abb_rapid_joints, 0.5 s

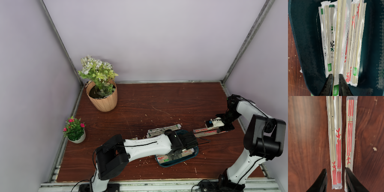R joints -16 105 73 -59 -8 -116, 311 -366 51, -4 17 -98, 99 17 -1, 27. L joints -70 111 86 -53 -17 8, 182 -65 91, 32 -9 -94, -93 -24 -29, 8. Camera -102 75 896, 62 0 -78, -2 -100 -1
T_ROB_R: MoveAbsJ [-16.3,105.1,72.8,-58.5,-8.3,-115.9], vmax, fine, tool0;
T_ROB_R: g_MoveTo 27.2;
T_ROB_L: MoveAbsJ [-69.9,110.6,85.9,-53.2,-16.9,7.9], vmax, fine, tool0;
T_ROB_L: g_MoveTo 8.4;

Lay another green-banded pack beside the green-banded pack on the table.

T_ROB_R: g_MoveTo 26.7;
T_ROB_L: MoveAbsJ [-60.3,93.6,69.7,-52.5,-10.5,17.4], vmax, fine, tool0;
T_ROB_L: g_MoveTo 0.0;
